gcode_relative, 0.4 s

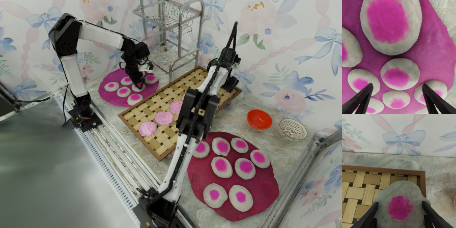R 600 -98 124, 66 8 -74, 10 -99 -2, 69. L 315 296 46, 5 4 -100, -17 -98 -5, 91. Camera -20 -375 672, 41 46 -79, 74 -67 0

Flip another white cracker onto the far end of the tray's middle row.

T1 G91 G1 X11.1 Y0.1 Z-27.9 A-0.4 B0.7 C-0.3 S53.7
T2 G91 G1 X0.0 Y0.2 Z-17.7 A-0.1 B2.7 C0.0 S92.6
